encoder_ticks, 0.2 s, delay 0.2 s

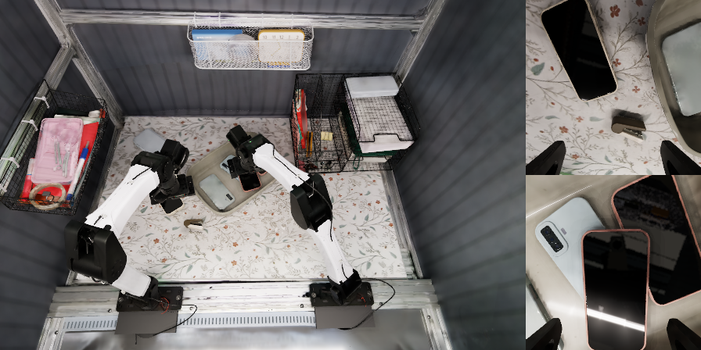R joints 36 136 124 -60 7 19, 440 -3 74, 29 8 -95, 28 -96 0, 88. L joints -17 92 78 -70 -7 -31, 301 233 139, 13 7 -99, 26 -97 -3, 83. Camera -117 -31 992, 50 -3 -87, -3 -100 2
2460,3598,3454,1363,2124,2263,88,1849,3092,2932,1257,1966,1690,83

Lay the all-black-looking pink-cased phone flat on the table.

2459,3605,3431,1401,2133,2270,88,1859,3086,2911,1278,1992,1753,83
